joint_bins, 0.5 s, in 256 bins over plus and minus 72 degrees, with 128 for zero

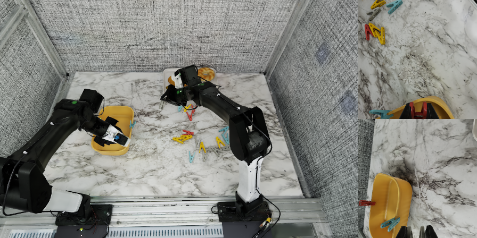R joints 27 114 92 -25 -28 38, 439 1 159, 34 68 -65, 14 -72 -68, 15. L joints -11 81 66 -66 35 110, 236 157 163, 0 -58 -81, -82 47 -34, 15. Camera -158 -32 886, 56 -3 -83, -2 -100 2

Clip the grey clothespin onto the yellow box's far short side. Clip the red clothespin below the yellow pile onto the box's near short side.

138 155 144 171 111 95 0 170 135 109 123 148 128 0
